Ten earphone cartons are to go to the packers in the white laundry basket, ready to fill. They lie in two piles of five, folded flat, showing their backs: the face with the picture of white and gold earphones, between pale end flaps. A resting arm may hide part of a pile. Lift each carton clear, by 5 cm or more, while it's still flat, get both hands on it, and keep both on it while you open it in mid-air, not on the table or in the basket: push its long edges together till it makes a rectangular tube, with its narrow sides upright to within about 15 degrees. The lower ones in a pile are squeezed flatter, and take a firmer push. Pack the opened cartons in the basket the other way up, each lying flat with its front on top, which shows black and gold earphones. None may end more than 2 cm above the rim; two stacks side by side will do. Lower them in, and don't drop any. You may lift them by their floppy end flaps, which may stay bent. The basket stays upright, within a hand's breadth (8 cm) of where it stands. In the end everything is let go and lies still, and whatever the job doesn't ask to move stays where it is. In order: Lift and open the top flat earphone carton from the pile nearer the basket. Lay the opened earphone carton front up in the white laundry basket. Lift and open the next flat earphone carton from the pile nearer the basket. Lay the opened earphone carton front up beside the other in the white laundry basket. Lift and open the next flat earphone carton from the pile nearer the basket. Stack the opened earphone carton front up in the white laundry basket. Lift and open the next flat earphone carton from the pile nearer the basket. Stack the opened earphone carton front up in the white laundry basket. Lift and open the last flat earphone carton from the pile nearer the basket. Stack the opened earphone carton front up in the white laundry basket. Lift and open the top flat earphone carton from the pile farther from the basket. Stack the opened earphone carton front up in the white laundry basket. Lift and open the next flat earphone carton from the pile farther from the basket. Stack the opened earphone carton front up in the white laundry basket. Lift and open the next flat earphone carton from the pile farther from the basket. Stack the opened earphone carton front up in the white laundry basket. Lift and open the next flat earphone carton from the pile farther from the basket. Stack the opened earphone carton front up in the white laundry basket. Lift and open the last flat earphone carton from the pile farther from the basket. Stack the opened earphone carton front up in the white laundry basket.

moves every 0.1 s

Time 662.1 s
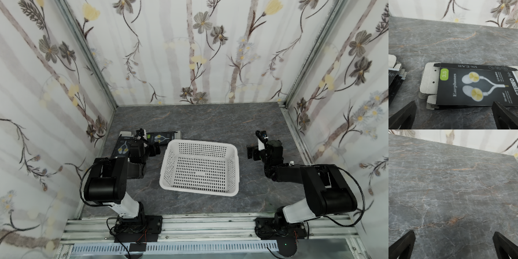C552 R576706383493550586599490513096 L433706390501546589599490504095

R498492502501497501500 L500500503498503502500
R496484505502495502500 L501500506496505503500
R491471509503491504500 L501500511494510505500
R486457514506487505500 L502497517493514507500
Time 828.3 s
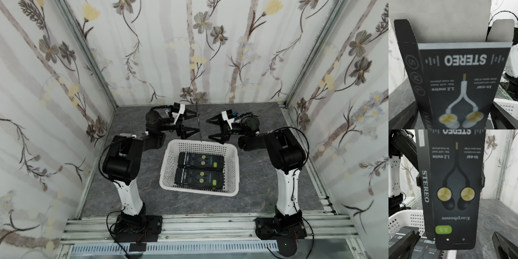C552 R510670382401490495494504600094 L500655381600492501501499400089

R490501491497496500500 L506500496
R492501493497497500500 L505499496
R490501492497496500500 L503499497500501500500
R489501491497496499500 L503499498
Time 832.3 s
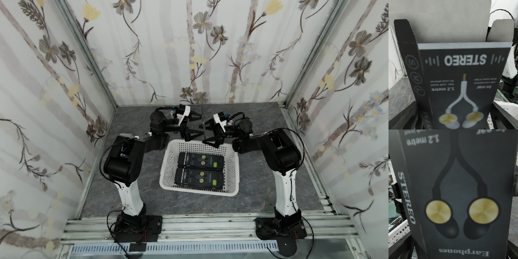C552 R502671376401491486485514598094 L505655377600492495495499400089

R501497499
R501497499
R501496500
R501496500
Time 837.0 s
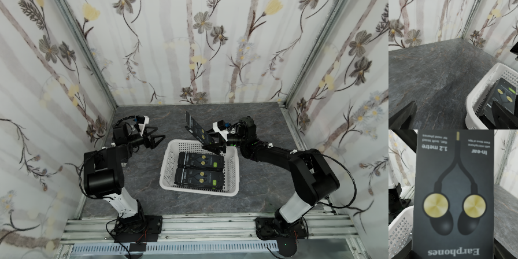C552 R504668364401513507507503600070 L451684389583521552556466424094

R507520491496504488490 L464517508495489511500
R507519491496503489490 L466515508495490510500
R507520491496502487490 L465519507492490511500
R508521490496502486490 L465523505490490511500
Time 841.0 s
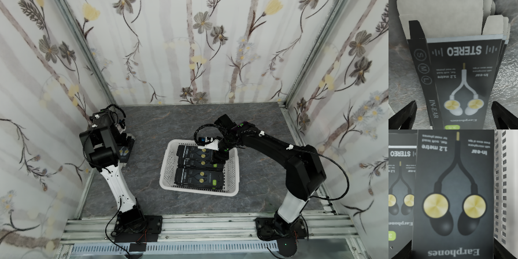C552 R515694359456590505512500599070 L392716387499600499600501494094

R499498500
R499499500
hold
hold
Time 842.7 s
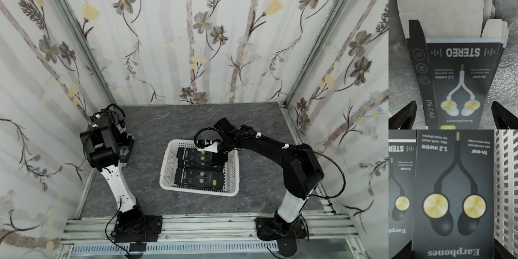C552 R514700359455589504512501599070 L393716387500600499600500499094

R501507499 L500511499
R502507498 L500511498
R502507497 L501510497
R502507498 L501510496
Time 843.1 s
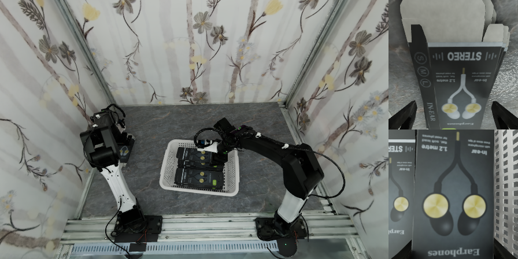C552 R514700359455589505512501599070 L392716388499600500600501499094

R502506498 L501510496
R501504499 L501510496
R500502499 L501508496
L500505498
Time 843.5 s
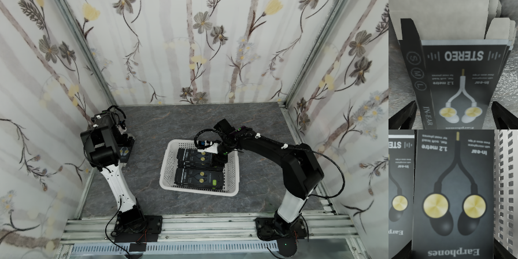C552 R514701358455589504512501599070 L393718387500600498600500499094

hold
hold
hold
hold
hold
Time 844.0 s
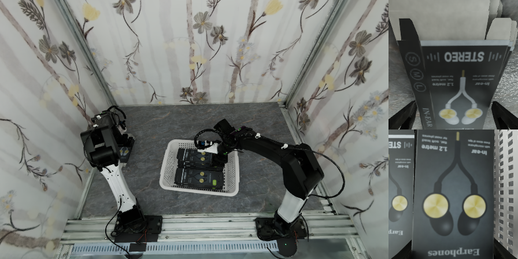C552 R514701358455589504512501599070 L393719387500600499600500499094

R501500500500500500514 L500499499500500500493
R501500500500500500510 L500499499500500500493
R501500500500500500507
hold
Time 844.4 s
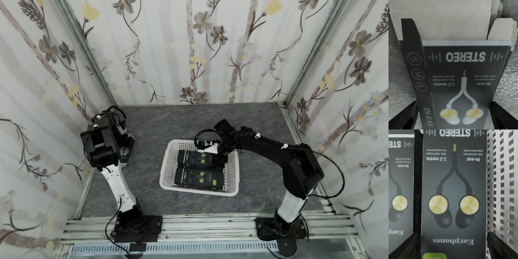C552 R514702358455589504512501599080 L393719387500600499600500499089

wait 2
R500492500
R500485500
R500473500501500502500 L501491500
R499462502503500504500 L501483500502500499500
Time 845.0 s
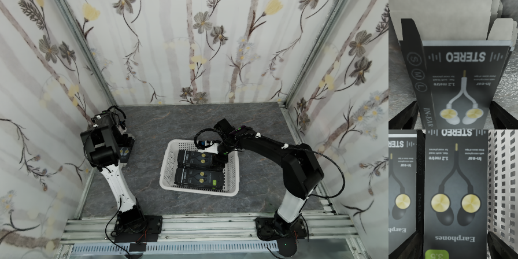C552 R515700358456590503511502599080 L393719387500600499600500499089

R497452502506501509500 L501474503507503498500
R497445502509502513500 L502465506513505496500
R498444503511503516515 L506451513520510496500
R498447505510504517515 L508442519524513496500
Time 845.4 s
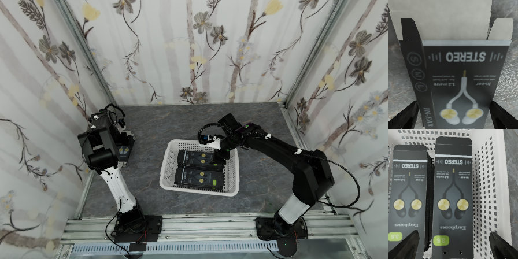C552 R514687358447584510512496599090 L395712388505600507600496496089

R497457506509504517509 L514441523525514497500
R496464506507503517500 L520445522524515496500
R496471506506503514500 L519455518520513497500
R495471507506502515500 L523457515520513496500
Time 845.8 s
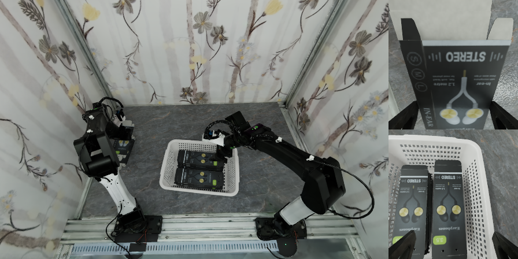C552 R513680359436576516516493598094 L399698392511596525599493485089

R494469508506502516500 L527457515520513495500
R495471508506502515500 L529457514519513495500
R495471509506502516500 L532454514521513495500
R494472509506502516500 L535454513521513495500
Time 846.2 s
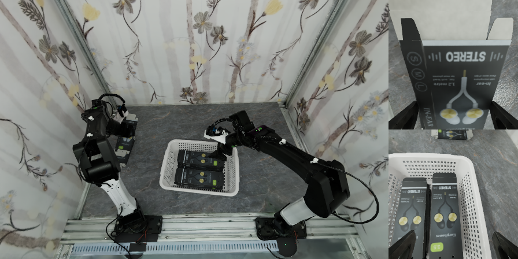C552 R512675361428567519519493598094 L407689393520591537596490474089

R495474509505502516500 L535457511520513494500
R494474511505501516500 L537456511521513494500
R494475512505501517500 L539457510521513493500
R494476511505500517500 L538459508520512493500
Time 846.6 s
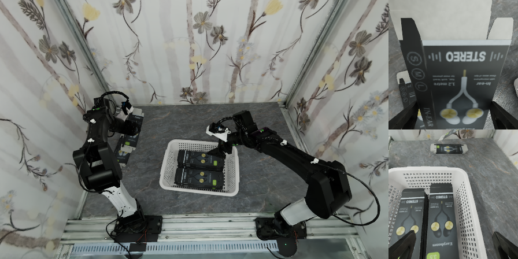C552 R511673363421557520521494598094 L418681394530584546592487464089

R494479511504500517500 L540458508521512492500
R494480512504499517500 L541457507522512491500
R494481512504499516500 L540459506520512491500
R494485513503499516500 L542458506521512490500
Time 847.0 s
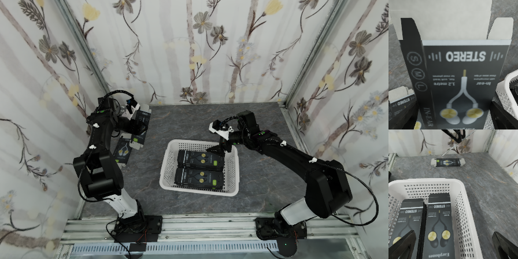C552 R510671366414546521522496598094 L429674393542574553587484452089

R493490513501499515500 L543458505521512490500
R494493513501499514500 L541461503519511490500
R495494514501498514500 L543460503520512489500
R495493514501498514500 L544460503520512488500
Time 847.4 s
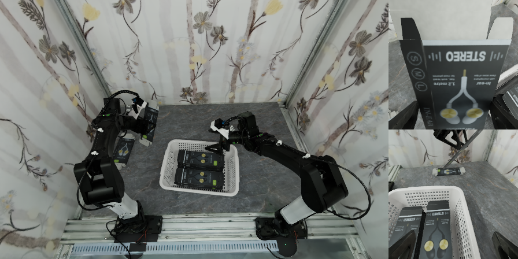C552 R509672368409537519521501598094 L440669393553564556581482444089

R496493513501498513500 L541463501519512489500
R496494512501497512500 L543461500520512488500
R497493512502497512500 L544460499521513488500
R497493511502497511500 L540462499520512489500
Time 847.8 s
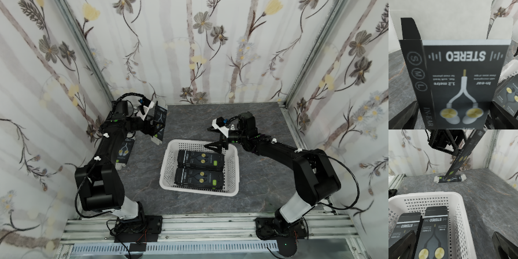C552 R508673372405527516518505598094 L454664391567550555571479432089

R498495511501497511500 L541462499520513488500
R498495511501497512500 L543462498520514487500
R499495510501498510500 L538465497519513488500
R500495510502497510500 L540464495519514488500
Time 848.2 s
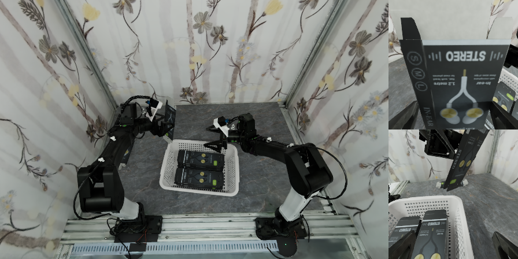C552 R508675374402518512514509599094 L466662389578537550560478423089

R500493511502497511500 L541462494521515487500
R501493512502496512500 L543464492521517486500
R502494512502496512500 L543466491521518486500
R503491510503495512500 L538469493520517487500
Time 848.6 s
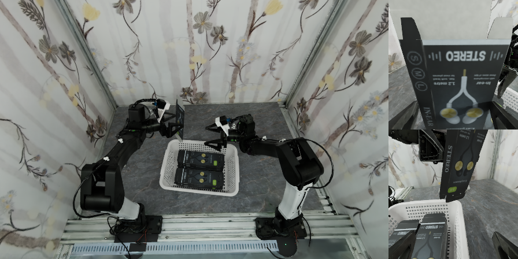C552 R508676377401509508509512599094 L479658387589522541545480413089

R503487509504495511500 L535474494518516488500
R503484508505496510500 L531478494516515489500
R503482508506496509500 L528480493516514489500
R503479509507497509500 L524481493516514490500
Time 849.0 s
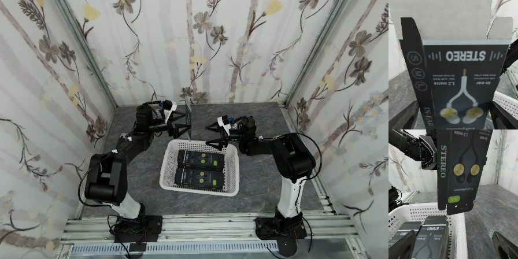C552 R508676378400501502502513599094 L488657385595510529530483406089

R504479510507498508500 L522483492515513491500
R504480509506499507500 L520483493515512492500
R504481509506499506500 L519484492514512492500
R503484508505500505500 L513485494512508494500
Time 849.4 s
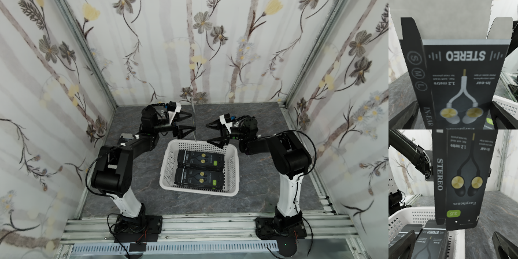C552 R509674379400496499499510599094 L494657384598502519519486403089

R503486509505500504500 L510486494511508494500
R503487509504501504500 L509485495511507495500
R502488509504501503500 L509487496511506496500
R502489509504501503500 L509488496510506496500
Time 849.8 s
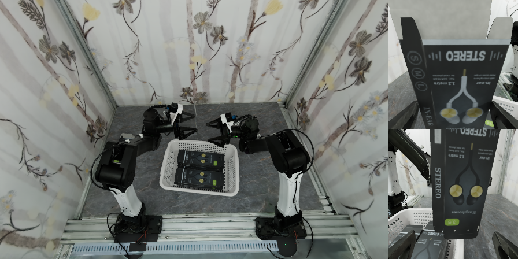C552 R510672379400494496496507600094 L496658382599498511511488401089

R503489509504501503500 L509486497511506495500
R503491511503501503500 L509486498510505495500
R503492511503501503500 L508486499510505496500
R502493511503501503500 L507483499511504496500
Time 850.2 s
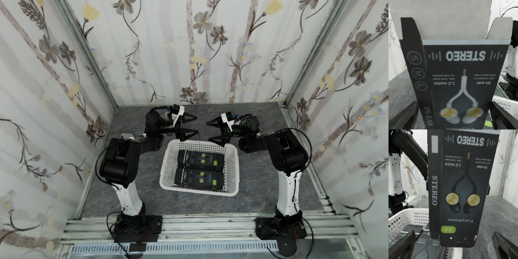C552 R510671380400492494494506600094 L498660381600496505505489401089

R502494511503501503500 L507482500511504496500
R502494510502502502500 L506484500510503496500
R502493509502502502500 L504485501509502497500
R501492508502502502500 L503484501509500497500
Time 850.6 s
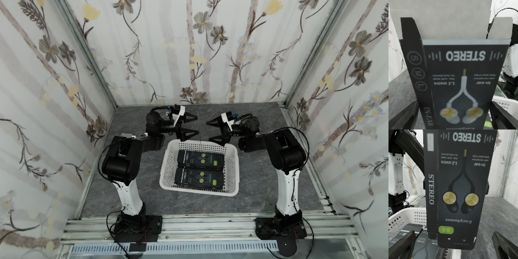C552 R511672380401492493492505600094 L499659381600495502501491400089

R501492508502503502500 L502484502508500497500
R501493509502503502500 L502484502508499497500
R501495508501503502500 L503485502508499497500
R501497507500503501500 L502488502507499498500
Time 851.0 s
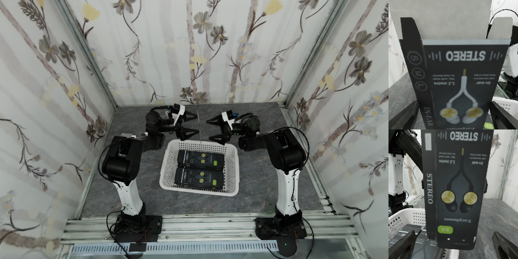C552 R511670381401491493492503600094 L500657380600493501501495400089

R500498505 L502492502504499498500
R500499504 L501496503
R500499503 L500498503
L500500503
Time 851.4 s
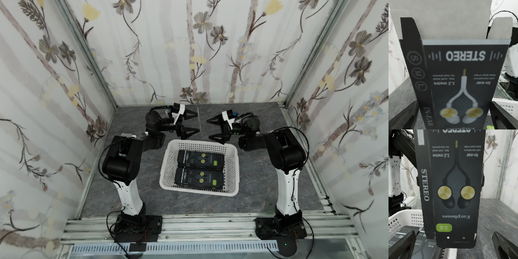C552 R511670382401491495494504600094 L500655381600492501501499400089

L500501502
hold
hold
R500498499
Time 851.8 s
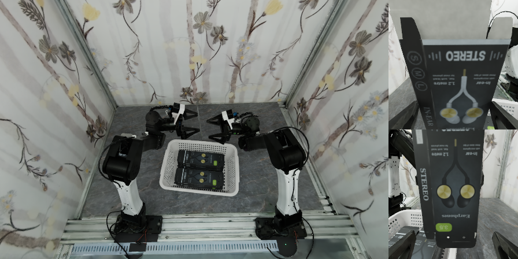C552 R511670383401491495495505600094 L500655381600491502502498400089

R500498499
R500498499
R500498499
R500498499
R496498496499498500500 L502501498500501501500
R493498493498497500500 L504501497
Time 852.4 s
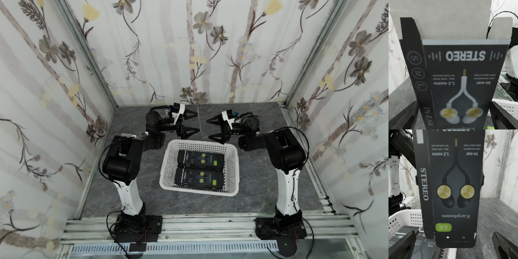C552 R511670383401491495495505600094 L500655381600492502502498400089

R491498491497496500500 L505501496500502501500
R493498493497497500500 L504499496
R491498491497496500500 L503499496
R489498489497496500500 L502498497
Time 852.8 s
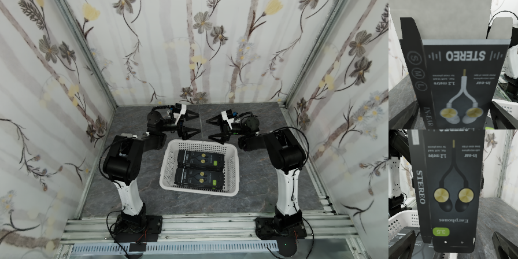C552 R510670382401491495494506600094 L501656380600492501500496400089

R488498488496495500500 L503498496502502500500
R489498489496496500500 L503498496
R491498491497496500500 L502498496
R492498492498497500500 L502498496
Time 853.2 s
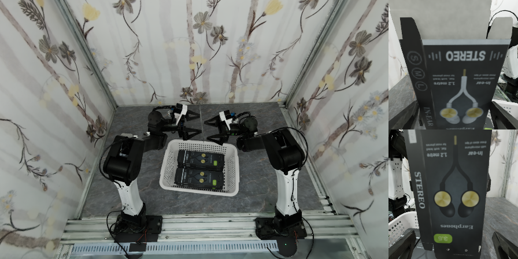C552 R508670381401491493492509599094 L502656380600492500499496400089

R493498493 L501498497
R494498494 L501498497
R495498494 L500498498
R495498494 L500498498
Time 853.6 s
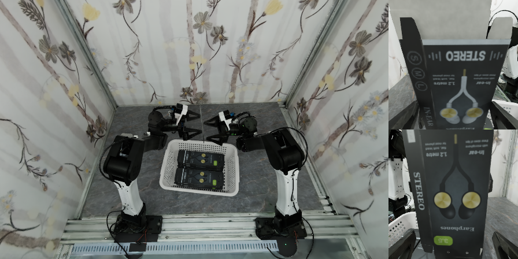C552 R507670380401491492491510599094 L503656380600492499499496400089

R496498495 L500498498
R497498496 L500498498
R499498498 L500498498
L500498498
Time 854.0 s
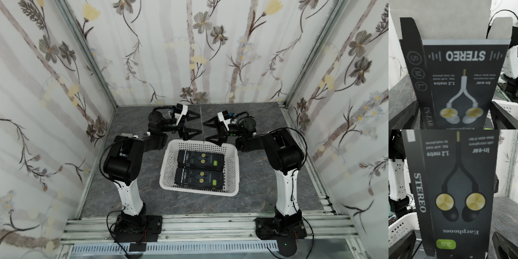C552 R506670379401491491490511599094 L503656379600492499499497400089

L500498499
L499498499
L500498498
L500498499
L500499499
R498499497501499500500 L500499498
R496499495501498500500 L501499498
R495500495 L501499498
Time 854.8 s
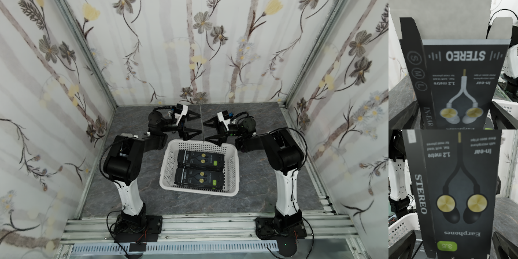C552 R506670378401491490489510599094 L503656379600492499499498400089

R494500494 L502499497500501500500
R494500494500498500500 L503499496
R495500495 L503499496
R495501495 L503499496500501500500
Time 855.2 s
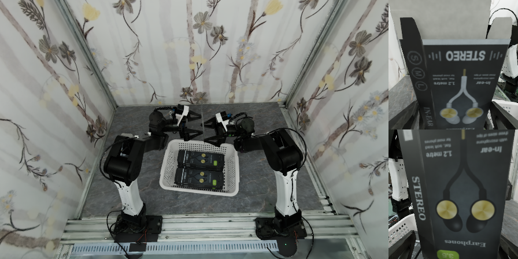C552 R504670377401491488487510599094 L504656378600492497497498400089

R496501496500498500500 L503499496
R497501497498498500500 L502499497
R498501498496499500500 L501499498
R499502499497499499500
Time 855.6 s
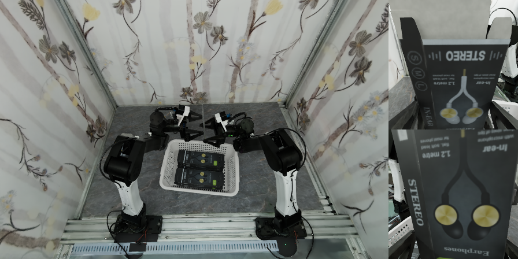C552 R503669376401490487486511598094 L505656377600492496496499400089

R499503500
R499503500
R500503500
R499503500
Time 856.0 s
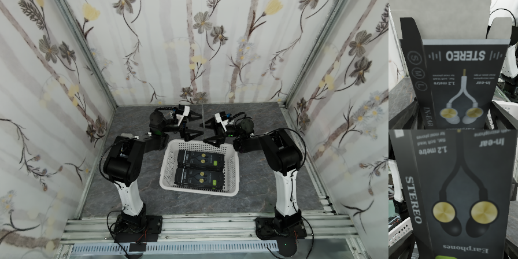C552 R503669376401490487486512598094 L505655377600492496496500400089

R499503500 L500503501
R500502500 L500503501
L500503501
L500503501
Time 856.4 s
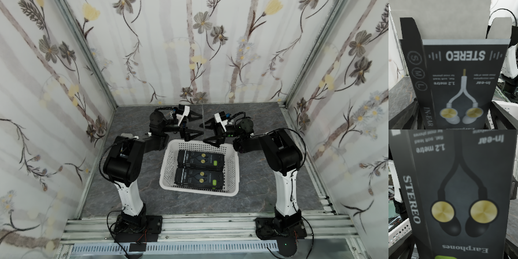C552 R503670376401491487486513598094 L505655377600492497497499400089

hold
hold
hold
R500500500500500500468 L500501500500501500500
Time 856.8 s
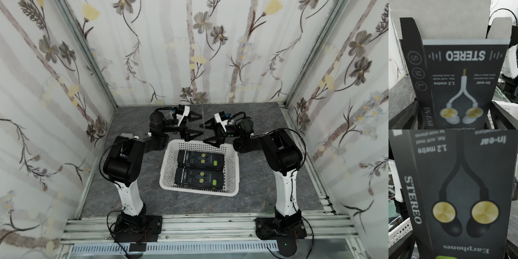C552 R503670376401491487485513598092 L505655377600492497497498400089

R500500500499500500468 L501501499
R499500499499499500472 L501500500500501500482
R498500498499499500472 L502500499500501500482
R498500498503500501472 L502500499500501500483
